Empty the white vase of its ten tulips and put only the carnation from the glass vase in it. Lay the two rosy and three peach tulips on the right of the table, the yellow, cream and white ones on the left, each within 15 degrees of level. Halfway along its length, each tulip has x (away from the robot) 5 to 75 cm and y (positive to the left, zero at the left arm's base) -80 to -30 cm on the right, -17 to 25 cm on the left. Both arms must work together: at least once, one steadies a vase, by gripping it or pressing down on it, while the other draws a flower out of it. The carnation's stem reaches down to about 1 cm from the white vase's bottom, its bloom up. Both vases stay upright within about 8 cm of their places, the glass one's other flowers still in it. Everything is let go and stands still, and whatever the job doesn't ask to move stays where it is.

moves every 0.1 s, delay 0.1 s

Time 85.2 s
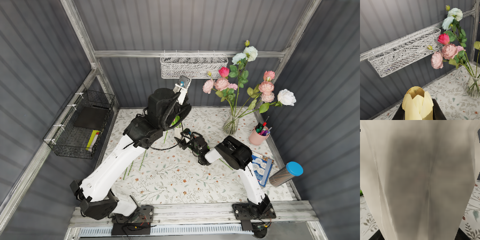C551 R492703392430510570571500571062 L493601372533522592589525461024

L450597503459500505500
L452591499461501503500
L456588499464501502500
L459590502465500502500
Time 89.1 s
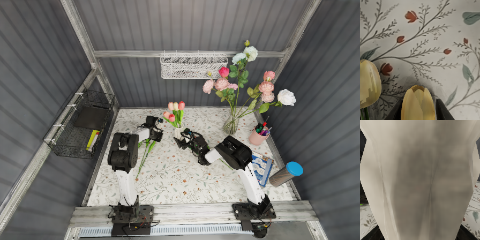C551 R492702392430509570571500571073 L459720397519588543592500460037

R500503500
R500502500500500500507 L499484498
R500502500500500500507 L497470495
R509501491 L504462492508503497500
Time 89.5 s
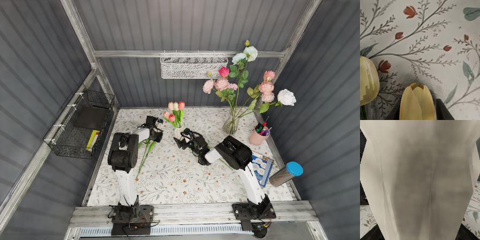C551 R492702392430509570571500571079 L458721395519590540592498460037

R519500481 L511453493518507493500
R525497473 L519455492527511488513
R525489472 L528462495533515483513
R516465477507498502500 L533466500537517480521
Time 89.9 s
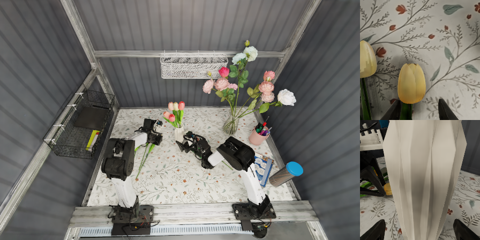C551 R498703385430511570571500571079 L461715387527582549589498455049

R507447479511496502500 L537463503540518478514
R499431481515494501495 L538455507542518475521
R495425480516493500495 L539451505542519474514
R494431478514493498490 L538447504542519472517
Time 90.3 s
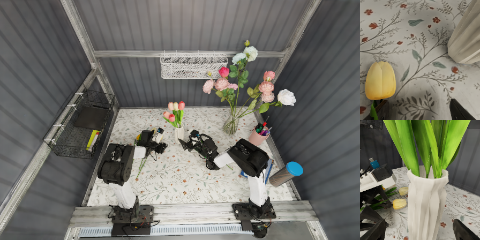C551 R500679381427495568568493573075 L469715382550560563581495441076

R492440475512492495490 L537449501541518471510
R491449476510492494490 L533453497536516473505
R490451479510493494494 L529452496533515475500
R490464485508495495500 L521450499527511482500
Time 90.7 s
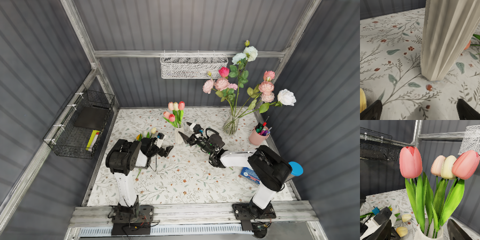C551 R499654373423483561563482575063 L478712381569529567571493430086

R491478489505496495500 L514454500521508488500
R493498494501498494500 L508462499515505492500
R494509498498498494500 L505473499510504495500
R495510499498499495500 L504480498507503497500
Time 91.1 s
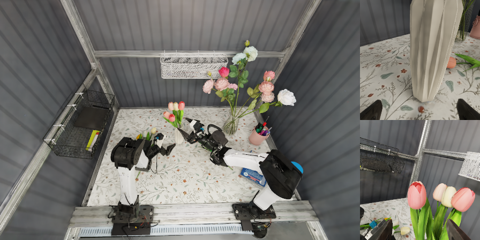C551 R498647371421481558561476575062 L481705382573514566567496426086

R496507499498499497500 L503484498506502497500
R496505499 L502487499505502498500
R497504499 L502490499504501499500
R497503499 L501494500
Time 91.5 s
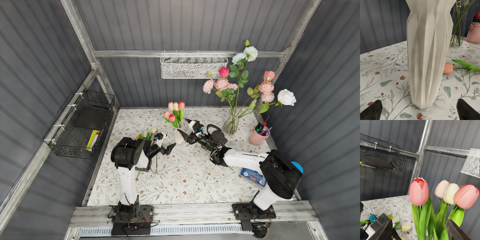C551 R497648371420483558560476576062 L481702381575510565566498425086

R498502500 L500497500
L500498500
L500498500
L500498500
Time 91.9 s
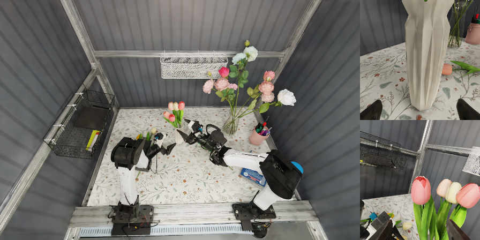C551 R497648371420484558560476576062 L482702381575509565566498425086

L500498501
hold
hold
hold
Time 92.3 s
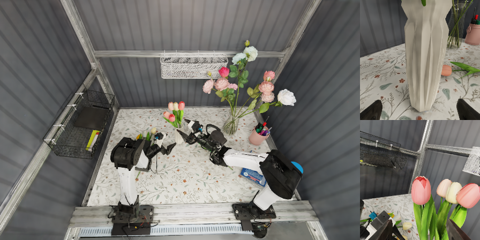C551 R497648371420484558560476576062 L482701381575509565566499424086

hold
R488496508499500497500 L510501506
R475491516497500494500 L521502511
R468492522497500494500 L527502517
R467506524495501492500 L524505522
R472524523493502491500 L516512522496497500500
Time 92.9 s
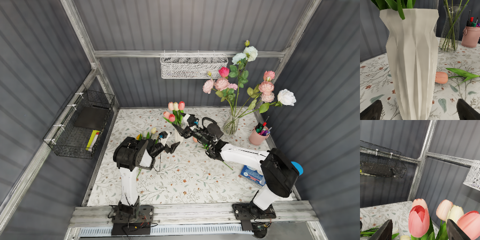C551 R488637375419482555558473577062 L491697384578505563563502422086

R475529522492502492500 L512519520494496501500
R483524518494502494495 L508521515493496501500
R488518515496502496495 L506519512494497501500
R494515511497502497490 L502517509495497501495
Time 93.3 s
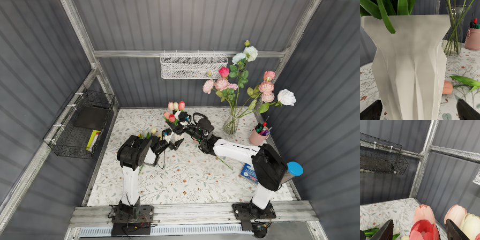C551 R482641379418488556557474578058 L495698388577506564564502423086

R496514508497502498490 L499517508495498500495
R498514507497502498490 L498516506495498500490
R498515506497502498490 L498516505495498500491
R498514506497502498490 L498514505496498500494
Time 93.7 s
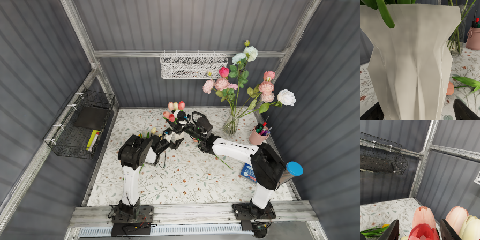C551 R481641380418488556557474578043 L495698388576507564564501423074

R498514506497502498490 L498514505496498501500
R499513506498502498494 L498512504497499501500
R500508504 L499507502
R500503502 L499503502
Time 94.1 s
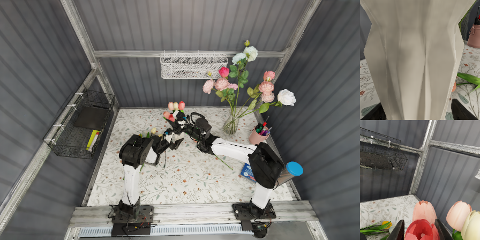C551 R481645381419491557558474578034 L495702389576509565565499424073

hold
hold
R500499499500500500495 L500500500500500500495
R501499499500500500495 L500499500500500500495
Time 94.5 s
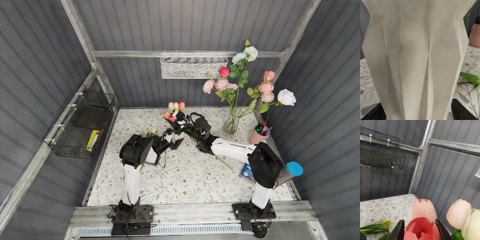C551 R481645381419491558558474577032 L495702390576509565565499424071

R501499499500500500490 L500499500500500500490
R501499498500500500490 L500499500500500500490
R500493497500500500490 L500499499500500500490
R499487496500500500490 L500499499500500500491
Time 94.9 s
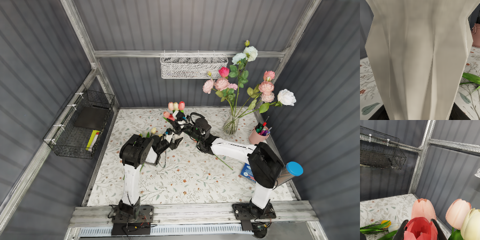C551 R481645381419491558558474577024 L495702390575509565566499424061

R497472493500500500495 L500499499500500500495
R496456490500499501495 L500499498500500500495
R495436486501499501495 L500499499500500500495
R495421482502499502505 L500499499500500500505
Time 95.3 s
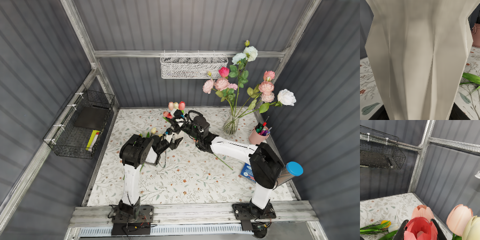C551 R478639381419494559558474577024 L495702390575509565566499425061

R496411480502499502500
R497412479
R497415480
R497420480497500498500
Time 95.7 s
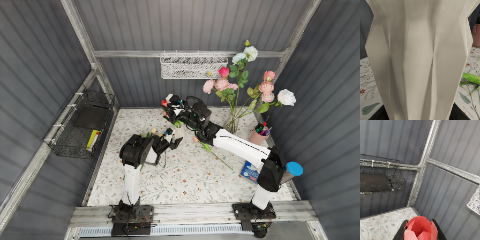C551 R475608376419487557558473577024 L495702390575509565566499425061

R503439477496501497500
R507467477494501494500
R520508468491501490500
R536521455491501490500
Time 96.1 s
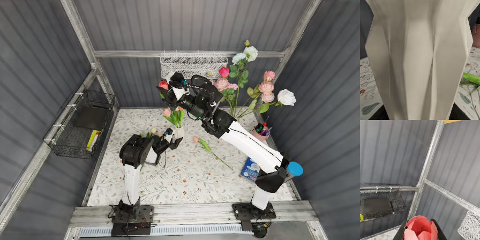C551 R476586367419485556558474577024 L495702390575509565566499425061

R556528451490502489500
R569519452490503492500
R567529474486505490500
R556552494480506485500
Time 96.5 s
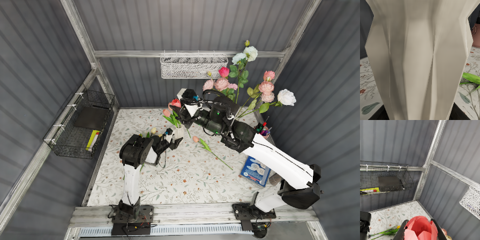C551 R495594351418500558556475579024 L495702390575510565566499425061

R545578511474506479500
R540598518469506475500
R539603515467505475500
R541596509468505477500
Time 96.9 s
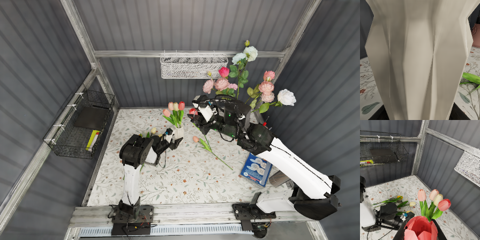C551 R509617358428533562559482578024 L495702390575510565566499425061

R541591507470505479500
R539591508470505480500
R534595510471505481500
R531597511471505481500
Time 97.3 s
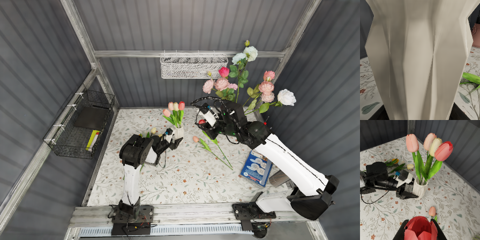C551 R522643363444562555564491576024 L495702390575510565566499425061

R526597510474505483500
R523593511477505485500
R513590513482503488500
R504586516487502492500
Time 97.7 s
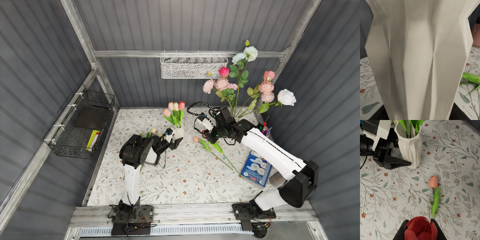C551 R530673367461584538568498573024 L495702390575510565566499425061

R493578518494501496500
R487569519
R485562520502500502500
R486559520504501503500
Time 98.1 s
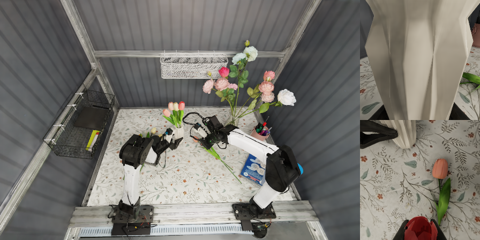C551 R529696371467589531569500573024 L495702390575510565566499425061

R488555515504500503500
R490551511504500504500
R491537508504500504500
R492527507504500504500
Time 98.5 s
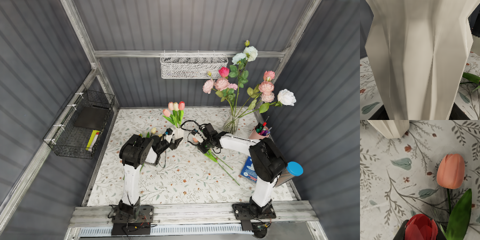C551 R527717374468589531569499572024 L495702390575510565566499425061

R493513506503500504500
R495506504503500503500
R497503501502500503500
R498504499
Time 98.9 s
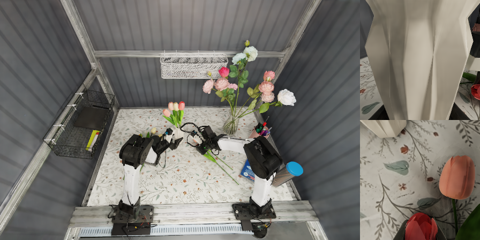C551 R525719376466588534569498572024 L495702390575510565566499425061

R499505498
R499504497
R499504497
R499503497
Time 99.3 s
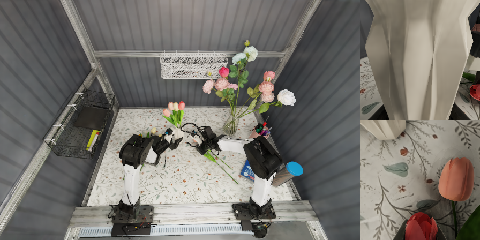C551 R525719376465587535569498572023 L495702390575510565566499425061

R499502498
R499501498
R500501498
R500501498
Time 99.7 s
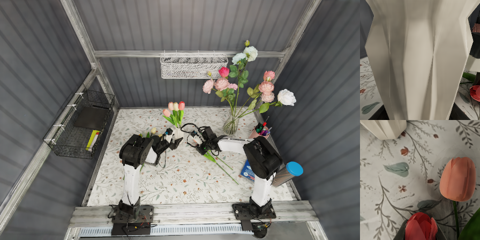C551 R525719376464587535569499572023 L495702390575510565566499425061

R501501498
R501501499
hold
R501501499499500499514
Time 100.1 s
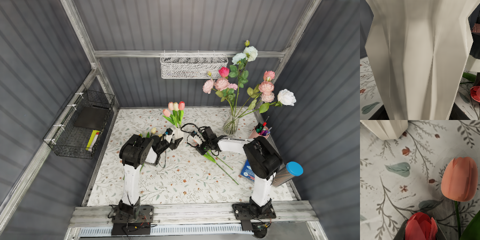C551 R525720376464587535569500572023 L495702390575510565566499425061

R501501499499500499514
R501501499499500499509
hold
hold
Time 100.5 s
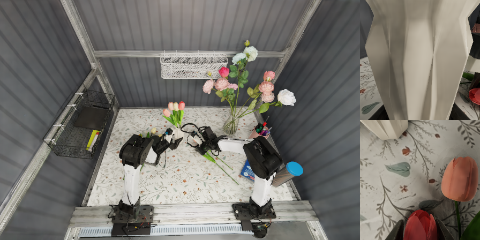C551 R525720375464587534569500572036 L495702390575510565566499425061

hold
R503485498
R505469497
R496450498508499505500
